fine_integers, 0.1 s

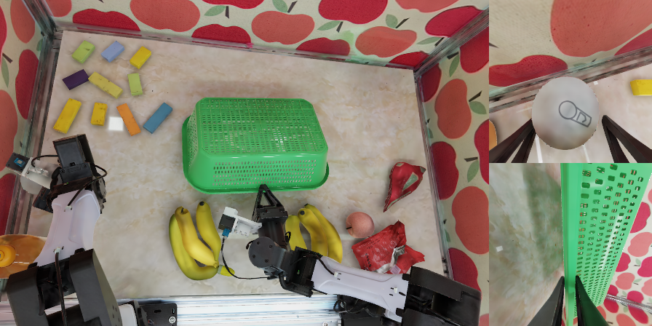R 281 1 103, 96 4 -28, 28 2 96, 13. L 322 488 43, 22 62 -75, 94 -35 -1, 89. Camera 149 194 849, 26 -19 -95, -5 -98 19
28119,121,10251,13876,14601,10849,1339,32216,48763,4332,-21416,-14844,-7949,8884

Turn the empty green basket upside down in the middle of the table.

28200,-1089,7507,14212,14266,10207,0,32227,48750,4344,-21388,-14864,-7968,8920
